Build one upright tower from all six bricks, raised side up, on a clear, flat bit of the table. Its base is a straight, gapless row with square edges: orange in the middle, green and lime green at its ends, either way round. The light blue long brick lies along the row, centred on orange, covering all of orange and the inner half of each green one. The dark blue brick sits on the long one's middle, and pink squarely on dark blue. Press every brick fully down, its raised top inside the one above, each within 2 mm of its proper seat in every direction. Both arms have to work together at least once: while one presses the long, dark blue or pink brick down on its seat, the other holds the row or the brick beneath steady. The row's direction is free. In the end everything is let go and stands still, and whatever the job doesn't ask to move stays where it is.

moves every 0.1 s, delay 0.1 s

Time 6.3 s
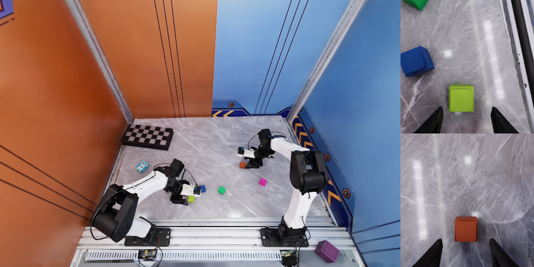C550 R560714371453588504511501599058 L481715321545588488483495402059

R495514503 L506507505503500499500
R496513503 L506506506503500499500
R496513503 L506506506503500499500
R497512502 L505505505503500499500
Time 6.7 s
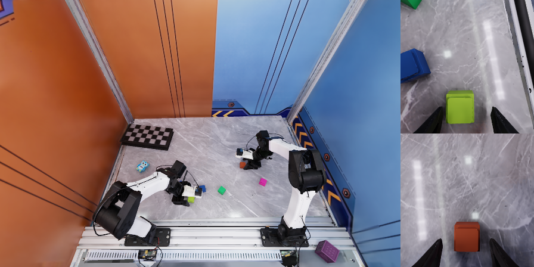C550 R559717371453588504511501599058 L483718320545588487482495402059

R497510502 L504504505503499499500
R498508503 L503502506503499499500
R499507502 L503501506503499500500
R500507502 L502500506
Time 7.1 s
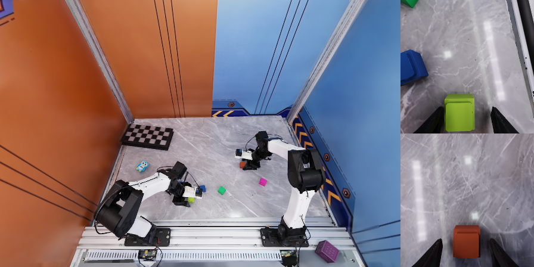C550 R558718371453588504511501599058 L483719320546588488483495402059

R500507502 L502500505
R500507501 L501500506
R500506501 L501500505
R500503501 L500500505
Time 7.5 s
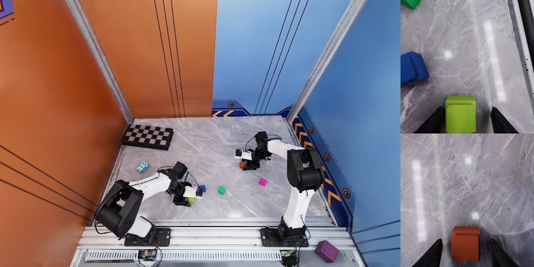C550 R558719371453588504511502599058 L484719321546588488483496402059

L500500504
L499500503
L499500502
hold
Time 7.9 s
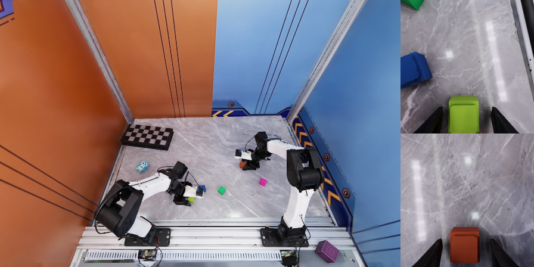C550 R558719371453588504511501599058 L484719321546588490483497401059

hold
hold
hold
R500500500500500501460
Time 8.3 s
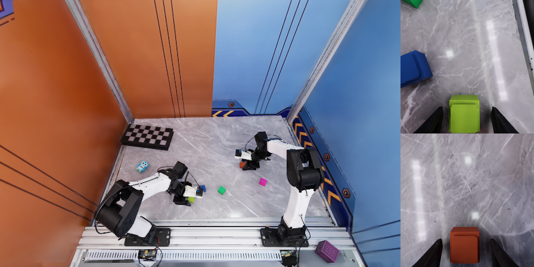C550 R558719371454588504511501599058 L484719322545589490483498401059

R500500500500500501460
R500500500500500501478
R500500499500500500489
R500500500500500500489
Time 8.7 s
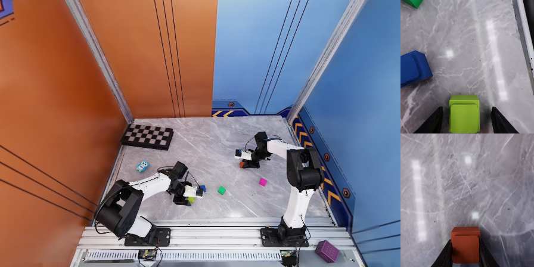C550 R558719371453588504511501599030 L484719322545589490483498401059

R500500500500500501489
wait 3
R500499499
R500492499
R500485499
R498474498
R495462498
R485460497502499500490
R474461496504498500490
